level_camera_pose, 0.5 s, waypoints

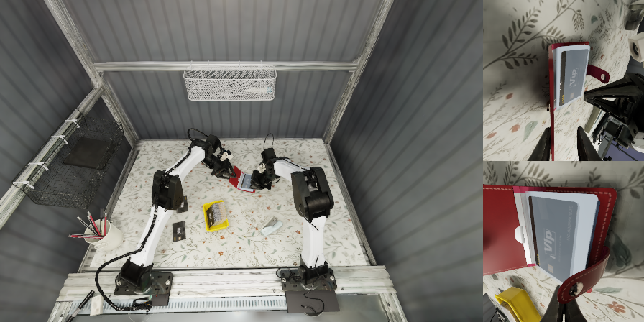R 48 850 524, -52 85 8, 83 53 -18, 0. L -50 822 565, 70 69 -19, 68 -72 -13, 27. Camera 886, 0 78 63, 100 1 0
R512712381448585508583553482000 L488706391570569481568428487027

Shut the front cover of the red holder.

R512712382448585509583553482000 L488701391572567481565426486028
